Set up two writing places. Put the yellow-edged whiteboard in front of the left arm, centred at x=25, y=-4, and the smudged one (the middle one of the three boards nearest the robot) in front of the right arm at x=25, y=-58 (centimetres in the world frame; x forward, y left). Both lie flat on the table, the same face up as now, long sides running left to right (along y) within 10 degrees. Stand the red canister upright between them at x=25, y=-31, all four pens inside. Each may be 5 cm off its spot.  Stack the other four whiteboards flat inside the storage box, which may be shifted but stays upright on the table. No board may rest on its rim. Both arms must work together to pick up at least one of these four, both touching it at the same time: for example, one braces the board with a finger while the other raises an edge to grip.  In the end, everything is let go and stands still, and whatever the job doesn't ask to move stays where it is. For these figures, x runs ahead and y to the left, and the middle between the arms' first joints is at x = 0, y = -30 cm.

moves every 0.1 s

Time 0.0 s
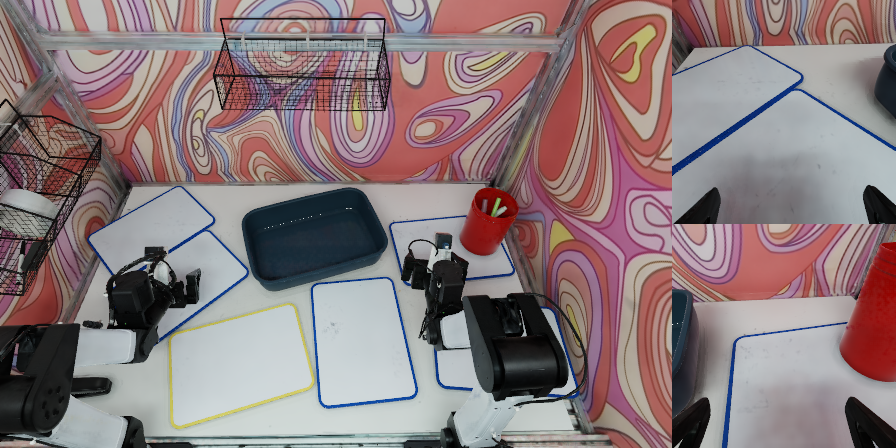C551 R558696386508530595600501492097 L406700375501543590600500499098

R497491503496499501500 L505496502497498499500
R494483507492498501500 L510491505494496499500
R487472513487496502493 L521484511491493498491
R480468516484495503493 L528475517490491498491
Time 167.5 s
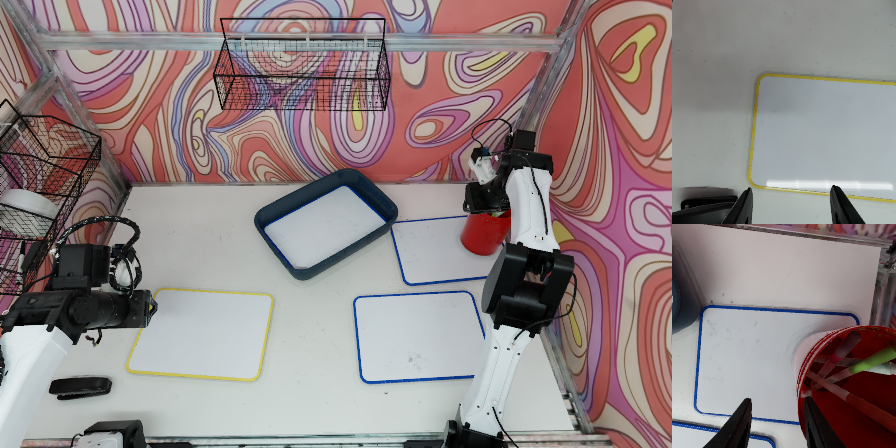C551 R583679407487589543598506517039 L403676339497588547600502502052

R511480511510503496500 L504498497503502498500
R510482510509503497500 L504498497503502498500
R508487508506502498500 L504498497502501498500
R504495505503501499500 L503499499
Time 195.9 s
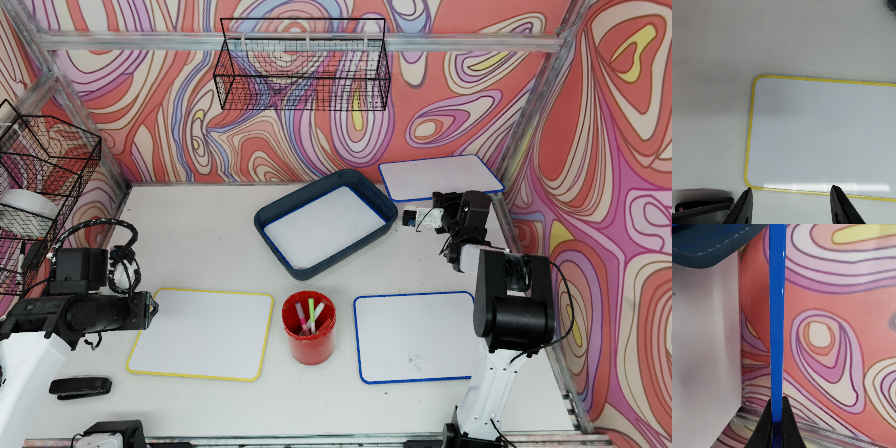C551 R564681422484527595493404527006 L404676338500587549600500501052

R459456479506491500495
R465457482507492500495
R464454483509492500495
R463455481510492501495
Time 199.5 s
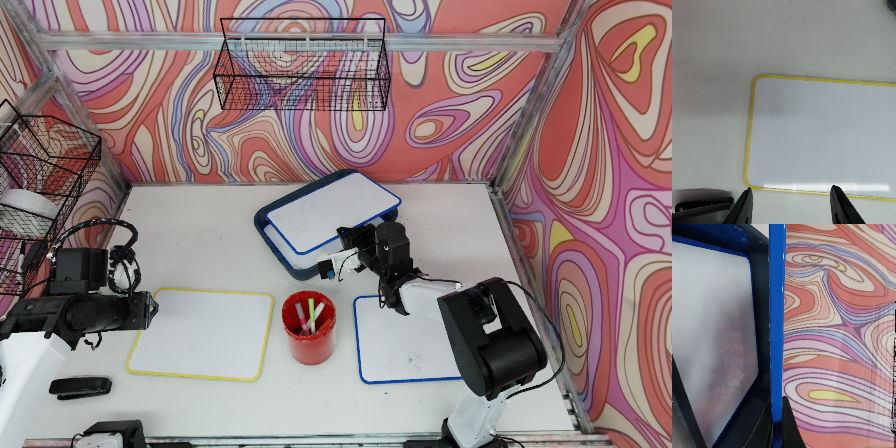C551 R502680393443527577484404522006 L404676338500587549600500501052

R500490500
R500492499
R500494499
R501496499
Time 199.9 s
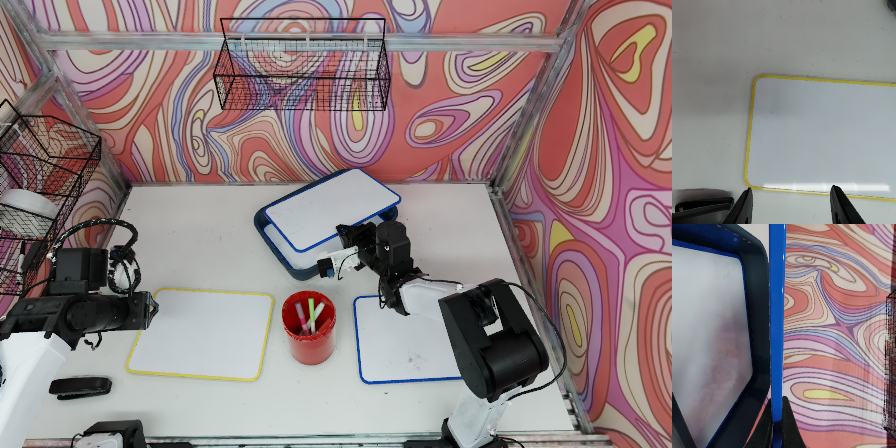C551 R502677392442525578485403520006 L404676338500587549600500501052

hold
R501502500
R501503500
R501503500
R501503500
R501502500
R501502501
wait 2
R501509503498499499495
R501516505496498498495
R501529510493497496495
R499542514490496495495
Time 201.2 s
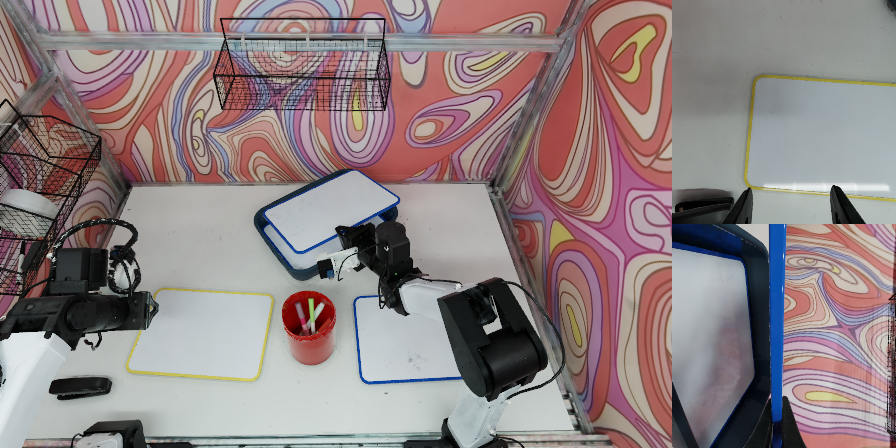C551 R501680393442527577484404522006 L404676338500587549600500501052

R496543519489496494495
R494537520490497493495
R491526519493497495495
R490519517495498496495
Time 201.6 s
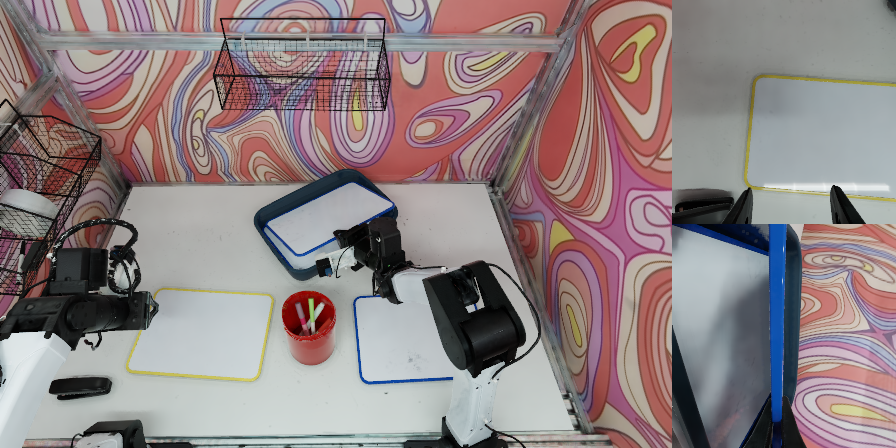C551 R500690398442536573480407530006 L404676338500587549600500501052

R491517513496498496495
R493517511496498496495
R495517507495498496514
R497518503494498495500
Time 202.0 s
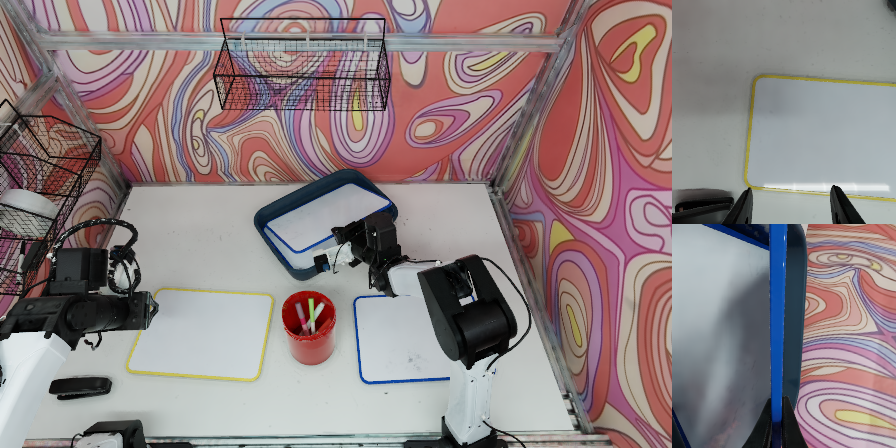C551 R499691401442538573479407531013 L404676338500587549600500501052

R499521500491499493516
R500528497486499490506
R500528496481500487515
R501526496478500484512
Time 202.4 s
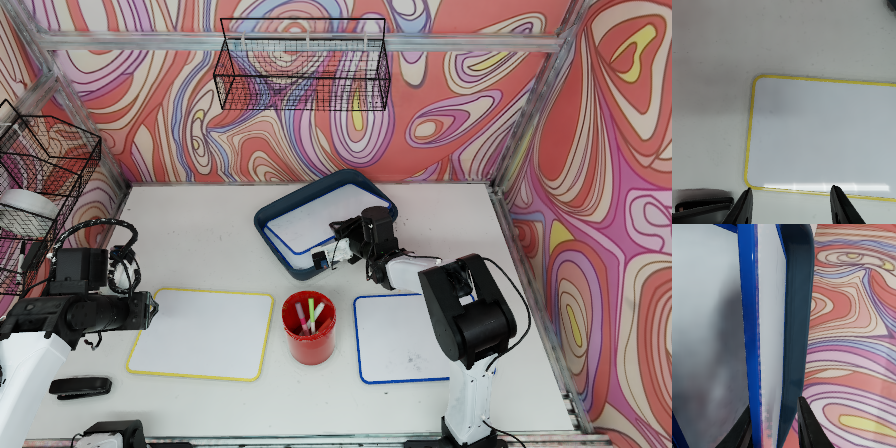C551 R498691403445545570474411536032 L404676338500587549600500501052

R502526495475500482514
R504528492473501481509
R507534489470501479509
R509542485468501478505
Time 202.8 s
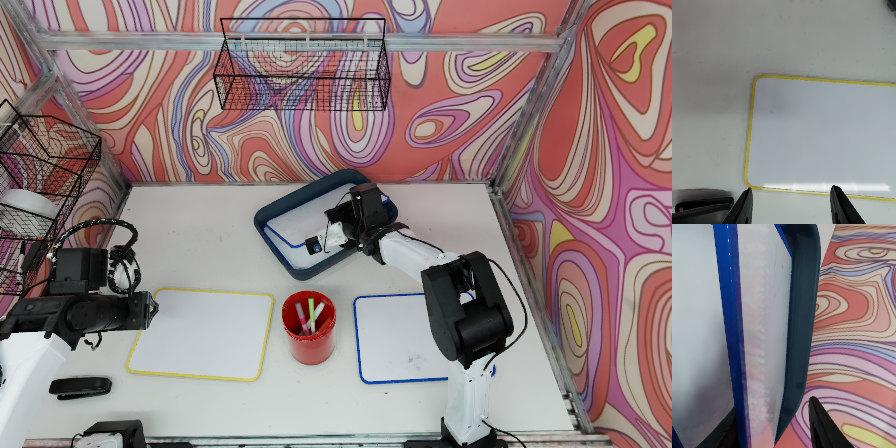C551 R496687406452560564464420548046 L404676338500587549600500501052

R511547482467502477507
R512548479467502477505
R513545478467501476505
R513541477467501477500
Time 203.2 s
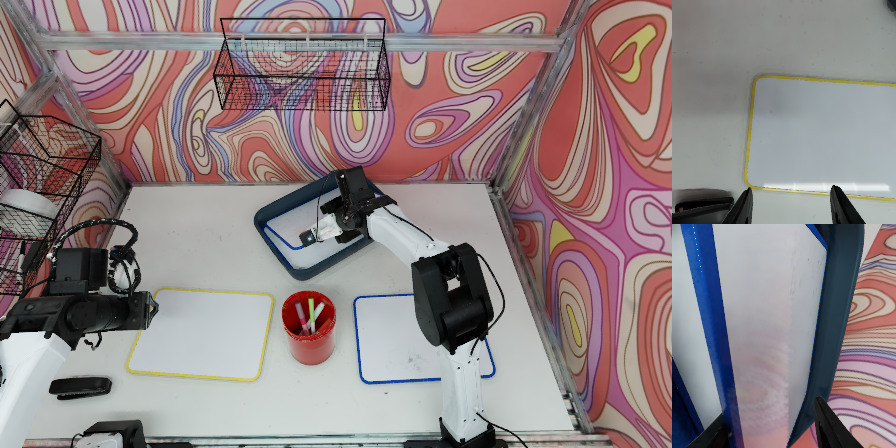C551 R497690407464578551455438564053 L404676338500587549600500501052

R514532475471500480500
R516525471474500482500
R517513469479499486500
R516502470482499489500
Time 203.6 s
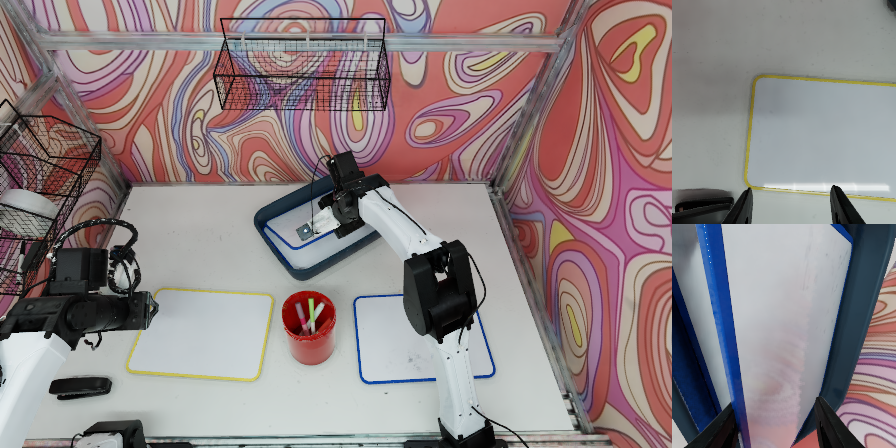C551 R498688405474587541450451571053 L404676338500587549600500501052

R513498472485499492500
R511496475487499493500
R510505477487499493500
R510513478487498494500
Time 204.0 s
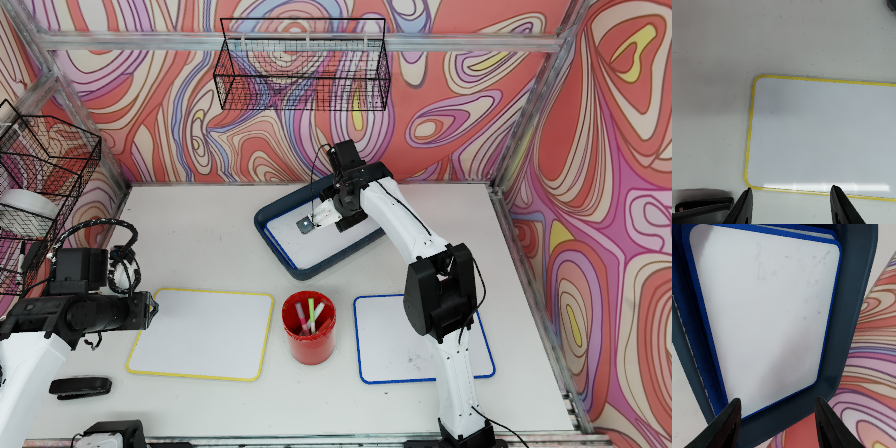C551 R499681403475588540450453572053 L404676338500587549600500501052

R509519479487498494500
R508522480487498494500
R507521481488498495500
R507520483489499495500
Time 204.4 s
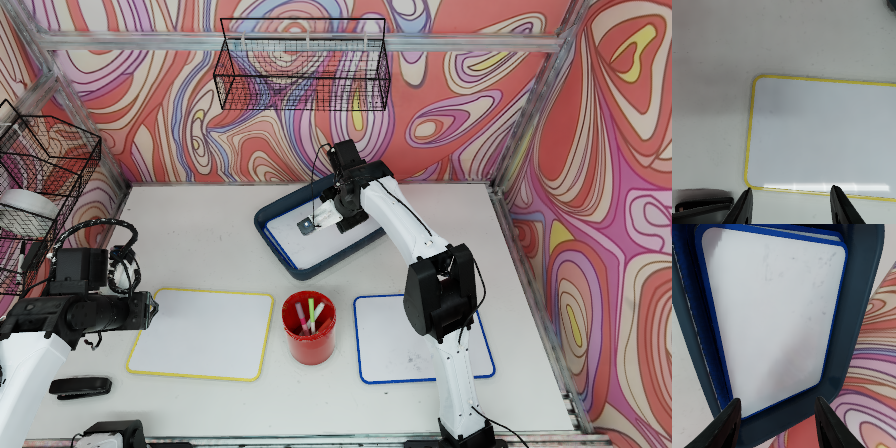C551 R500682402476589538449455573053 L404676338500587549600500501052

R506519485490499495500
R505517487491499496500
R504514490492499497500
R503509493495500498500
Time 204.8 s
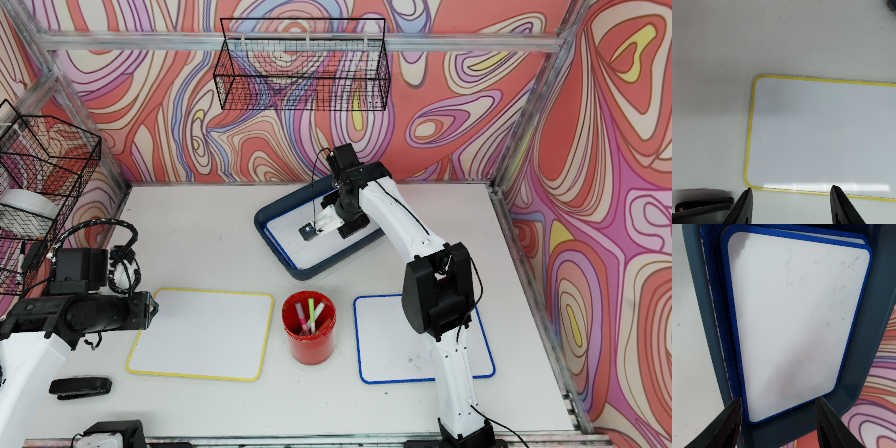C551 R501686399479593531446462576053 L404676338500587549600500501052

R501504496
R500500498
hold
hold
R502488495
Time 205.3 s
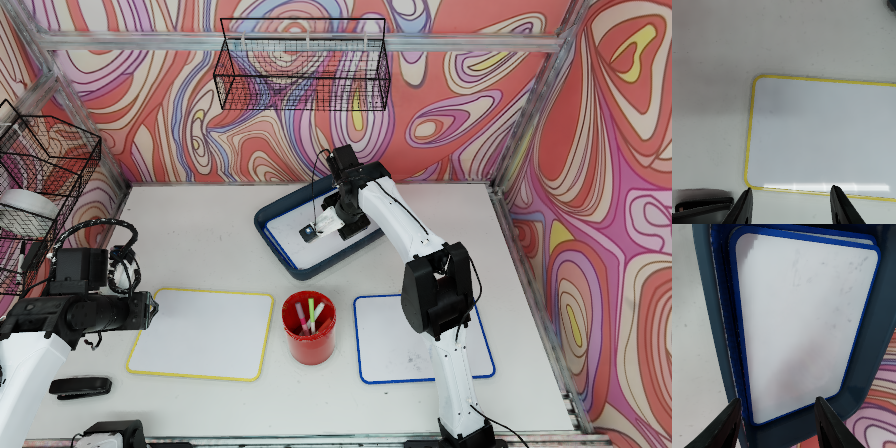C551 R501686398480593530446464576053 L404676338500587549600500501052

R504477491
R509458479
R514438471
R515439469503500502500
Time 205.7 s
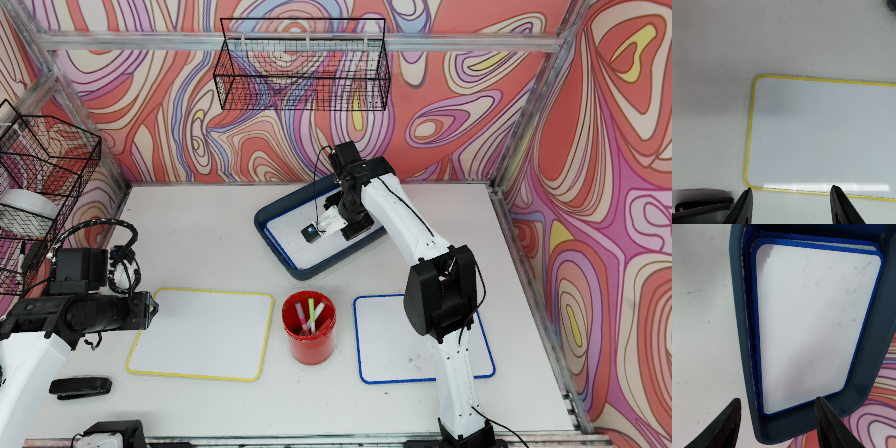C551 R504679393481594527446467577053 L404676338500587549600500501052

R514447471504500502500
R510468480
R506488488
R503499494
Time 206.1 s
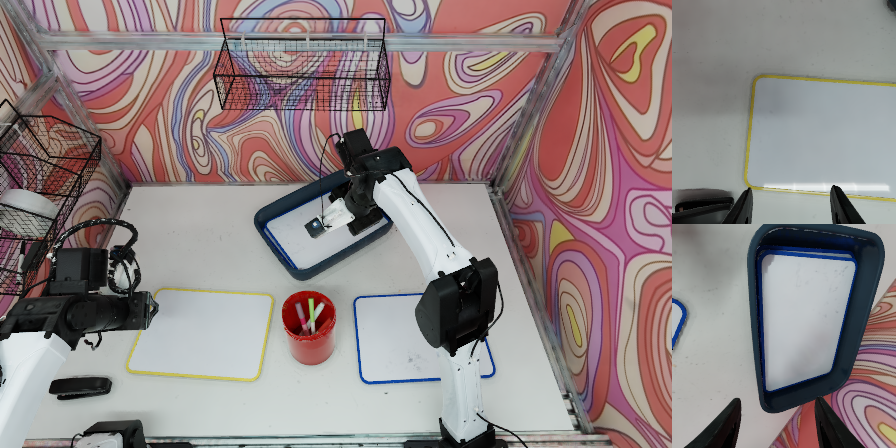C551 R506669388479593531446463576053 L404676338500587549600500501052

R503500496
R502499497
R502499497
R502497498
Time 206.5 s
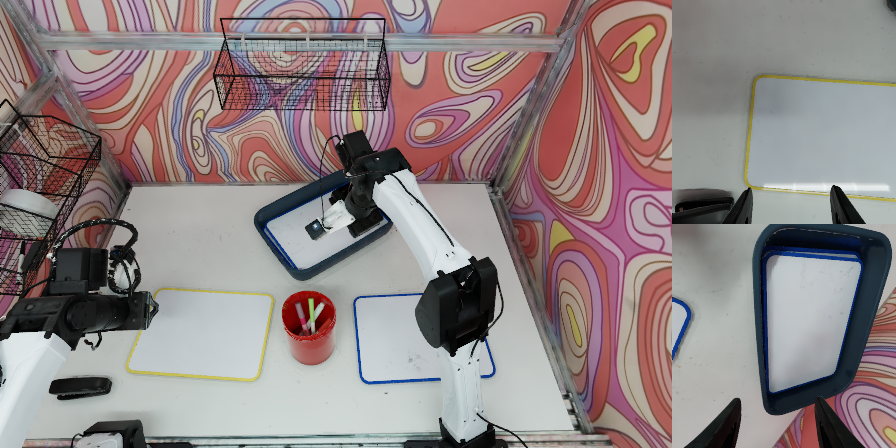C551 R506670387480593529446464576053 L404676338500587549600500501052

R501495498
R501494499
R501494499
R501495500
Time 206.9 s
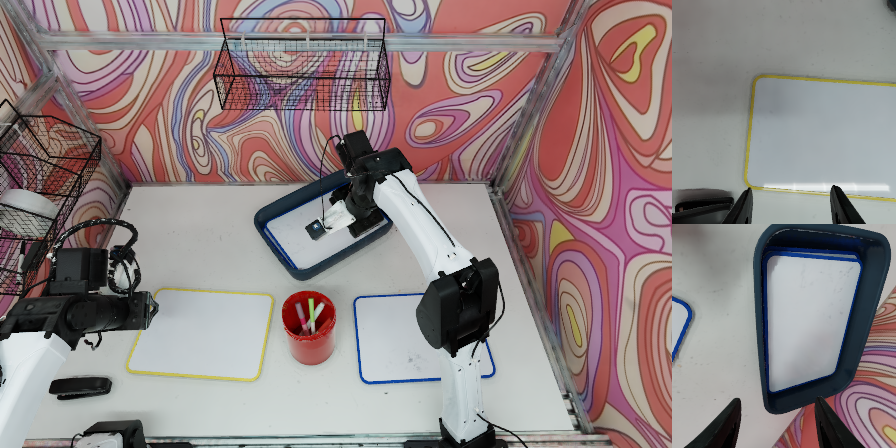C551 R506669387479593530446464576053 L404676338500587549600500501052

R500497500
hold
hold
hold
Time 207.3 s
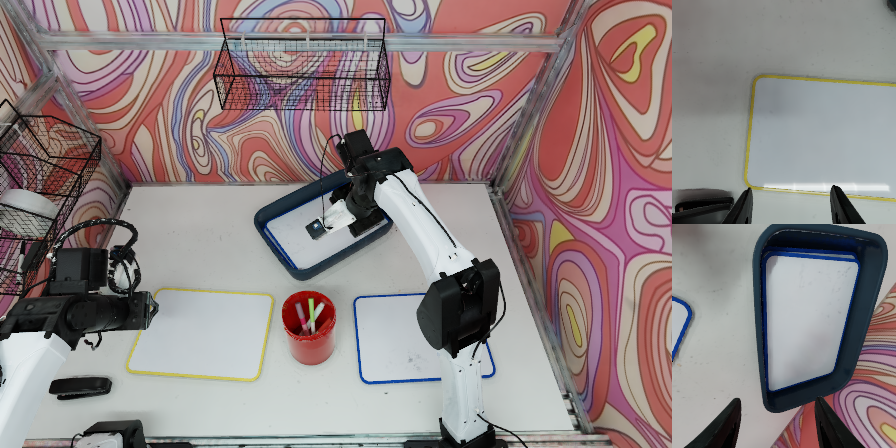C551 R506668387479593530446463576053 L404676338500587549600500501052

hold
hold
hold
hold
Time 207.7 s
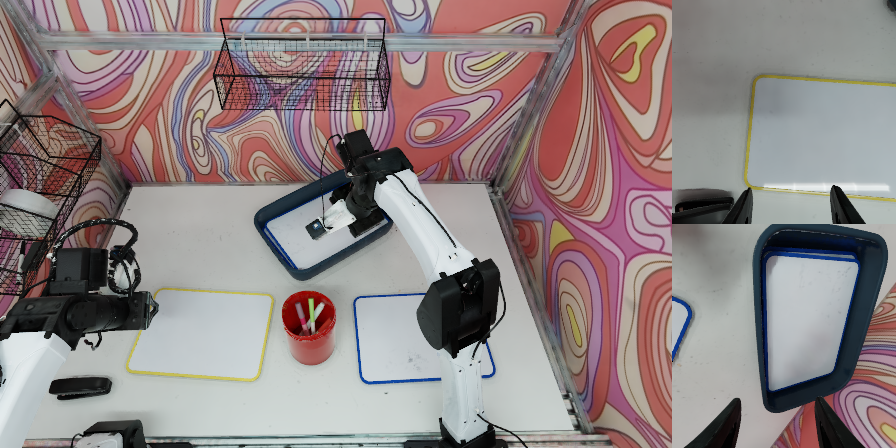C551 R506668387479593530446463576053 L404676338500587549600500501052

hold
hold
hold
hold
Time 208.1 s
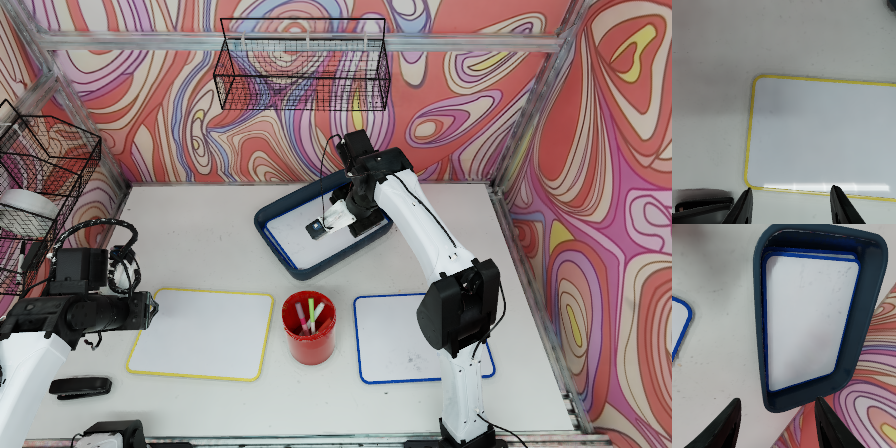C551 R506668387479593530446463576053 L404676338500587549600500501052

done
